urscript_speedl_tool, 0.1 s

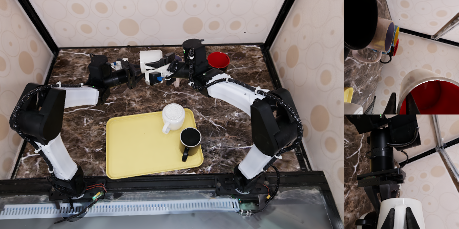R -85 567 529, -92 23 33, -3 -86 52, 15. L -109 640 585, 87 13 48, 1 -97 26, 12. Camera 821, -1 86 51, 100 1 0

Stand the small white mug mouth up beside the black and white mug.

speedl(in_tool([0.000, 0.000, 0.000, 0.00, 0.00, 0.00]), a=5) # right
rq_move(255) # right
speedl(in_tool([0.000, 0.000, 0.000, 0.00, 0.00, 0.00]), a=5) # left
rq_move(234) # left
